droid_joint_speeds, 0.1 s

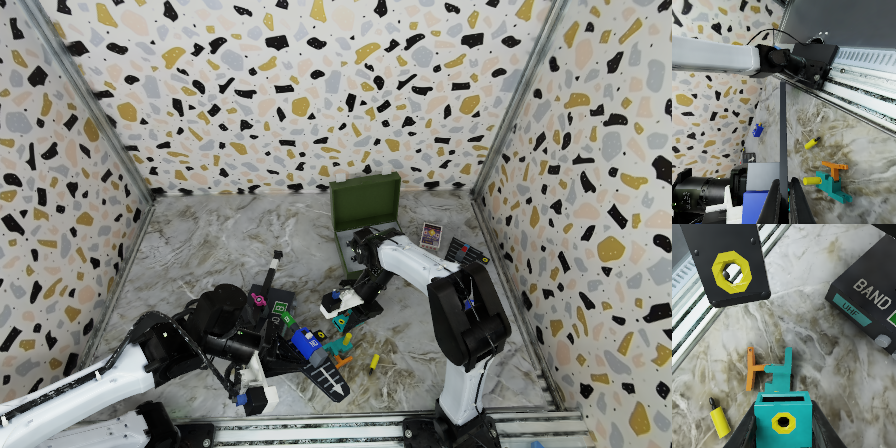R joints 26 106 75 -69 -40 -101, 222 -80 114, -39 52 -76, 84 55 -6, 34. L joints -50 59 41 -20 43 90, 93 9 223, -15 -88 -45, -37 47 -80, 5. Camera -119 -55 884, 64 -2 -77, -3 -100 0

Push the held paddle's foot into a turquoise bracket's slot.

[0.00, 0.08, 0.11, -0.23, -0.08, -0.37, 1.00, -0.01, 0.01, 0.02, -0.04, -0.01, 0.03, 1.00]
